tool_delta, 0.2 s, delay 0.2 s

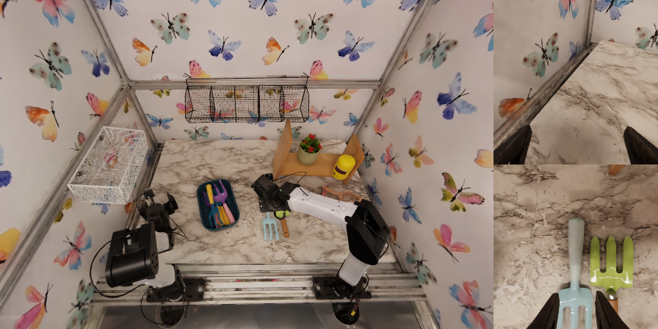R 100 794 410, -2 91 42, 99 -3 11, 36. L -381 801 430, -44 30 85, 88 -2 47, 93. Camera 902, 0 79 62, 100 0 0

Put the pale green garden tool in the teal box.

R502498519502507502501 L500500500500500500500
